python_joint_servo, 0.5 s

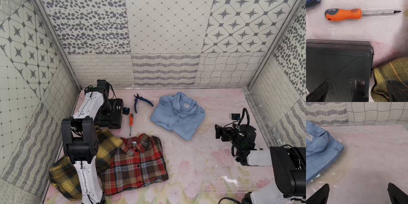R joints -1 90 23 42 -7 1, 386 -298 84, 90 9 -43, 6 -100 -6, 94. L joints 1 119 101 -60 0 92, 444 313 100, 19 -1 -98, -98 2 -19, 93. Camera -112 77 893, 64 0 -77, -1 -100 -1
right.servo_j([-0.025, 1.567, 0.398, 0.735, -0.122, 0.009])
right.gripper.move(0.094)
left.servo_j([0.014, 2.072, 1.755, -1.055, -0.004, 1.610])
left.gripper.move(0.093)

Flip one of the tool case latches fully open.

left.servo_j([-0.022, 2.105, 1.823, -1.061, -0.023, 1.544])
left.gripper.move(0.094)
